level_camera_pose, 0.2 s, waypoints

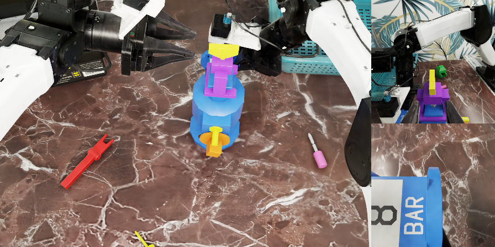R 90 759 463, -56 83 4, 9 2 100, 9. L -8 561 378, 99 14 -9, -9 0 -100, 33. Camera 857, -1 91 41, 100 1 0
R522690366444583504509502600009 L498640345599514491491500400033

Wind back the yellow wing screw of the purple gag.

R523690366445583503510503600000 L499641345599514491491500400034
